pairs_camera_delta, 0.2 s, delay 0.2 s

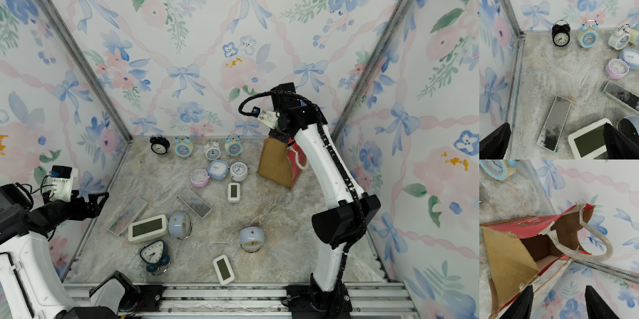R 154 -117 705, 12 -9 99, 43 -89 -13, 51. L -459 108 597, 6 -25 97, 100 6 -5, 92. Camera 796, 0 -63 -78

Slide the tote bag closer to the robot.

R: position x=+9 y=+18 z=+22 rotation rx=-7.9 ry=-1.4 rz=-6.5 grip=+1 | L: position x=+0 y=+0 z=+0 rotation rx=-0.1 ry=+0.0 rz=+0.0 grip=+1
